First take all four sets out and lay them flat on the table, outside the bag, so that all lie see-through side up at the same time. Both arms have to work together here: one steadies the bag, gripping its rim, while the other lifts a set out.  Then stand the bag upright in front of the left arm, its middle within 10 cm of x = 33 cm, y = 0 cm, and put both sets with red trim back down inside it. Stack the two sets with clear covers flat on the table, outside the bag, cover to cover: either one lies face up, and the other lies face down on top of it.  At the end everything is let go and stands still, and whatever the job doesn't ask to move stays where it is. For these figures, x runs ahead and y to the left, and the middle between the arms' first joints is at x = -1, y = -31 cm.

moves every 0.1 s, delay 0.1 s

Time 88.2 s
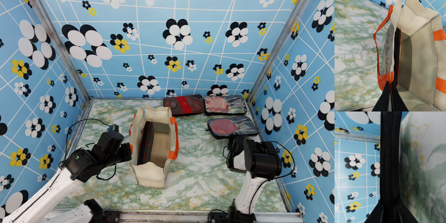C551 R597713384525532591498594467018 L458670338529577556593464502003

R512499505502506499490
R512501505501506499490
R511503505500505499490
R510504504499505499490
R509503503498504499490
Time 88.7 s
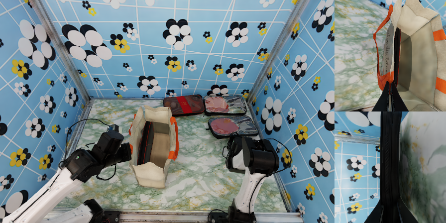C551 R598714385527529592497596471018 L458670338529577556593464502003

R508502502498504499490
R508502501497504499490
R508502501497504499490
R508501501497504499490
R508502501497504499490
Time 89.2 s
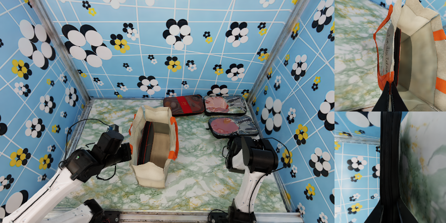C551 R598714386527529592497596471018 L458670338529577556593464502003

R508502501497503499490
R507502499497503499490
R505502498498502499490
R504501498
R504501498
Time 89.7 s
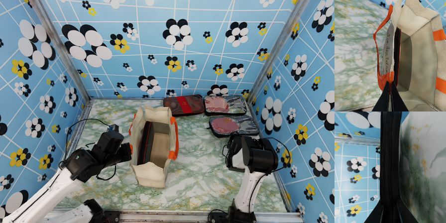C551 R599714387529529591497596471018 L458670338529577556593464502003

R504501498
R504501498
R504501497
R503501498
R503501498
R503502498
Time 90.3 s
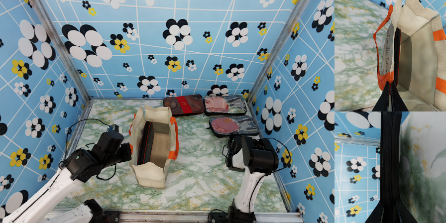C551 R599714387529529591497595470017 L458670338529577556593464502003

R503502498
R503501498
R503503497498501499540
R503505497496501499540
R500501496493500500536
R491492501492496502508
R487493487492494503500
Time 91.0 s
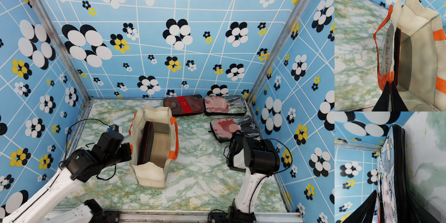C551 R603716383537538585498592460061 L458670338529577556593464502003

R485495475494493504500
R483494468497492504500
R482487469500488505500
R481480472501483506500
R479479487504483506500
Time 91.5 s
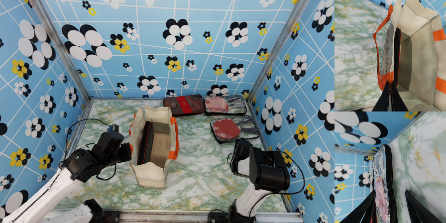C551 R606716365540551576496584446061 L458670338529577556593464502003

R477468502507476507500
R476457514510470508500
R476446515511467508500
R472438517513464508500
R456437519512461507496
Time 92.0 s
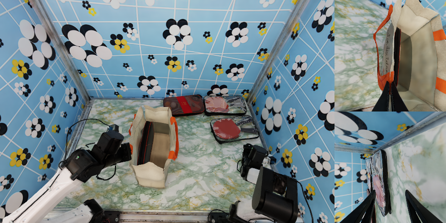C551 R609708358526557578500581441061 L458670338529577556593464502003

R445440516510461507495
R430439513509461506493
R441450513510469505500
R436448511510470505500
R428445510509468505495
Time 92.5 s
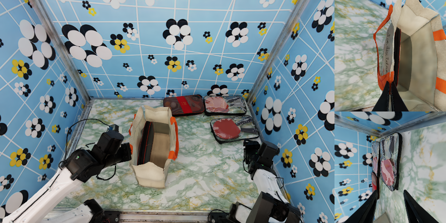C551 R599696357503560580513579440054 L458670338529577556593464502003

R438446513511472505495
R435436512512471505500
R430437508510470505500
R437443509511474506500
R433437506512472506500
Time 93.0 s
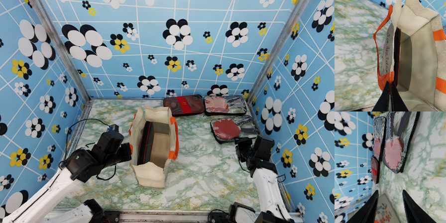C551 R581684357484563576527577442050 L458670338529577556593464502003

R430437502510472507492
R439443505511475507492
R434436504511473507495
R430436500509472508495
R438442502510475508495
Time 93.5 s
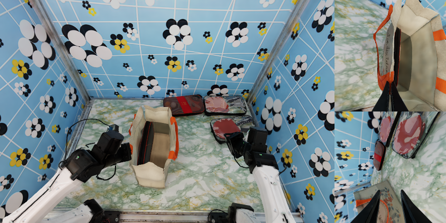C551 R566673355470566568539574445040 L458670338529577556593464502003

R434439501510474509500
R430441497507473509500
R438446500508476510500
R434440498509475510500
R437449496507477510493
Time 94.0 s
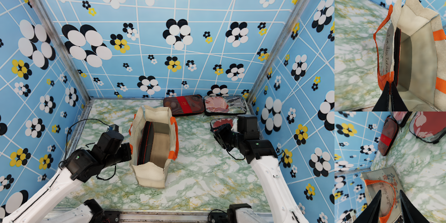C551 R550660354457568559551573453038 L458670338529577556593464502003

R443454499507480510493
R444456499507481510500
R443458498506481509500
R446457500507482509500
R441459500507481509500
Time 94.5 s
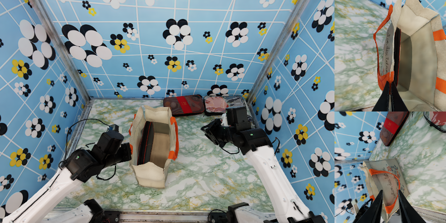C551 R536653354449572548560569460032 L458670338529577556593464502003

R439464500506482508500
R431465500505480507500
R439467500506483508500
R441470500506484507500
R439473500505484506500
